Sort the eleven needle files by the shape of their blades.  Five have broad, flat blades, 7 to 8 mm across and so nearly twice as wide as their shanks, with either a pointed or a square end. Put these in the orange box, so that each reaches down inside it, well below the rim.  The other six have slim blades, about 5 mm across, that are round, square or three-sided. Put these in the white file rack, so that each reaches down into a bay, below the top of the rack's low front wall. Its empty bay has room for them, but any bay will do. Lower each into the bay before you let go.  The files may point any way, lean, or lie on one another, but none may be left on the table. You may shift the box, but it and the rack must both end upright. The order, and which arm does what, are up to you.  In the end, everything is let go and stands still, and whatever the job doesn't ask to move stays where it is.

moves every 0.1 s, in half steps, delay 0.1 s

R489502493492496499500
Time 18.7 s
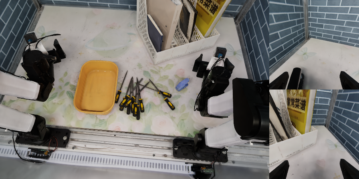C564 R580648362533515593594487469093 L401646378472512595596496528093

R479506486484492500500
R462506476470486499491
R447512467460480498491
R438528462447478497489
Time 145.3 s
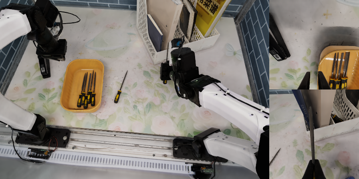C564 R532648357483556581598510514003 L420653360502599513600498501017

R529366578580482515497
R529368576580482513497
R527374574575482509497
R525376572571480507497
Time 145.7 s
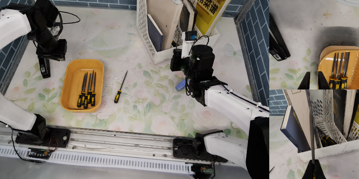C564 R540639368477534591597511520003 L420653360502599513600498501017

R521376574565480504497
R518372579560480500497
R510372585554480495497
R508382588545482492497
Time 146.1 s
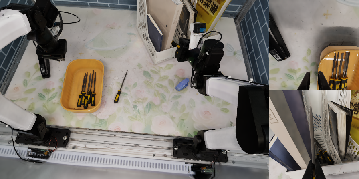C564 R545634380470519594595510528003 L420653360502599513600498501017

R504414582527484487497
R501446576511488485497
R501480556495494484497
R502510538481498486497
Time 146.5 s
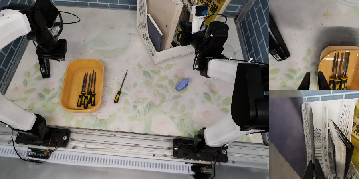C564 R546628393465517592594503535003 L420653360502599513600498501017

R502540518483502490497
R505552512491502493497
R505536508
R505526506508502497497
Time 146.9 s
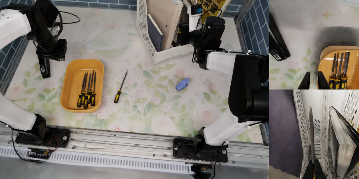C564 R546640394466531589594504534003 L420653360502599513600498501017

R505506508516502498497
R503496512520502498497
R503490514522502498497
R503482514522502498497
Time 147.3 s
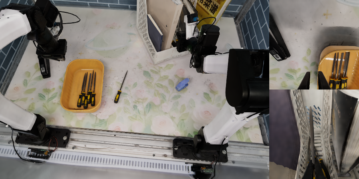C564 R546648394466534588594505534003 L420653360502599513600498501017

R503474514522502500497
R503472512522502500497
R503472512522502500497
R503476512520502500497
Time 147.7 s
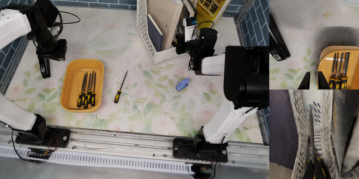C564 R546651394466533588594504534003 L420653360502599513600498501017

R503476512518502500497
R503472510518502500497
R503468510518502500520
R503468508516502500520
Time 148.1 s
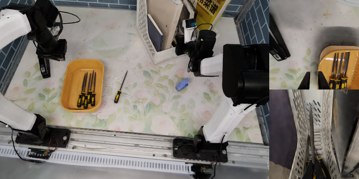C564 R546652395466531589594504534007 L420653360502599513600498501017

R503468508516502500515
R503470508514502501500
R503470508514502499500
R503472508512502499500
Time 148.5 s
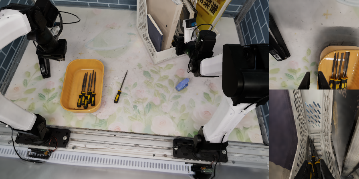C564 R546651395467529590594503534022 L420653360502599513600498501017

R503478506510502499500
R500484502508500499500
R500490502
R500494500
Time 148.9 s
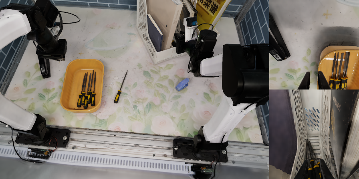C564 R546649396467525591594501534022 L420653360502599513600498501017

hold
hold
R506494479498500500500
R514488458
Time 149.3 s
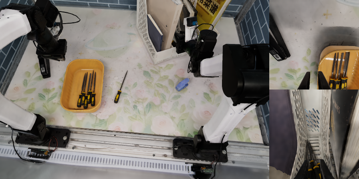C564 R546649395467525591594501534022 L420653360502599513600498501017

R520482434490504501500
R521468424484506502500
R514472418476508502500
R506492415468510503500
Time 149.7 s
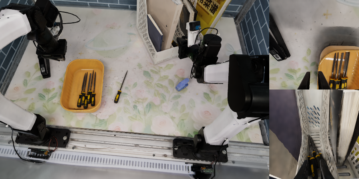C564 R548644384469528591595502532022 L420653360502599513600498501017

R496524412458512504500
R487546409452514505500
R469554410448514505500
R464554413448516505500
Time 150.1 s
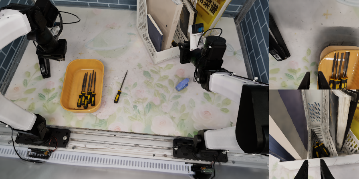C564 R545644372472541587596507528022 L420653360502599513600498501017

R460550419450520503500
R461550423450524503500
R457546430450526501500
R456534440452528499500
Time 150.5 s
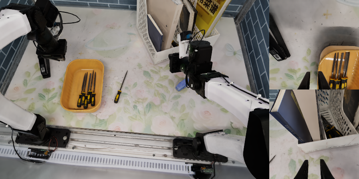C564 R534650361474559576597514522022 L420653360502599513600498501017

R455518452455530496500
R454514456457532496500
R454524458453532494500
R455530454451532491500
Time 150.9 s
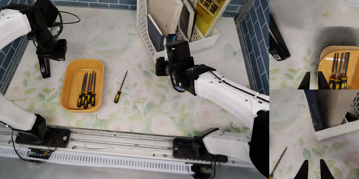C564 R521651355479572566598517512022 L420653360502599513600498501017

R454528458453532490500
R452522458455532490500
R452520460455530488500
R452520460453528488500
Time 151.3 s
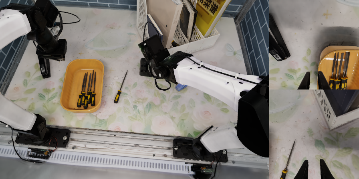C564 R508653351486585551599516500022 L420653360502599513600498501017

R452520460453528486500
R452520458453526486500
R450520457449524487500
R449520455447522489500
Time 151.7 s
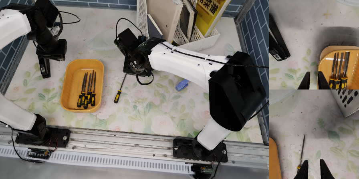C564 R494655350492593535598513488022 L420653360502599513600498501017

R453524454447520487500
R463524451449518487500
R479522452454516486500
R493524452458514486500
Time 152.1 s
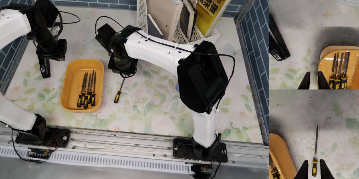C564 R483658349494598517597509479022 L420653360502599513600498501017

R502524458463512487500
R507524463467510487500
R511524467475508488500
R517522472481506488500
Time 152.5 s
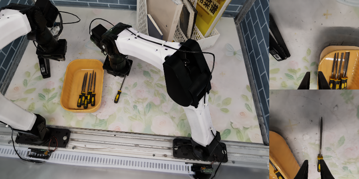C564 R480662347496600506596506474022 L420653360502599513600498501017

R520520476487504489500
R520524478487502489500
R522528478489502489500
R522532478489502489500
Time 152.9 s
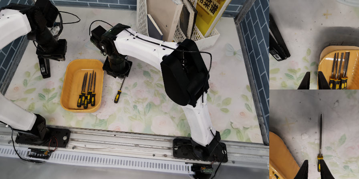C564 R480663346496600504596505473022 L420653360502599513600498501017

R522528480489502489500
R518520482489502489500
R517514484491502491500
R518514482491502489500
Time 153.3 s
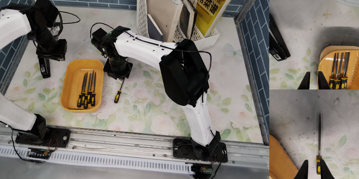C564 R480665346497600503596504473022 L420653360502599513600498501017

R519512484491502491500
R520512482489502489500
R519512484491502491500
R515510487491502493500
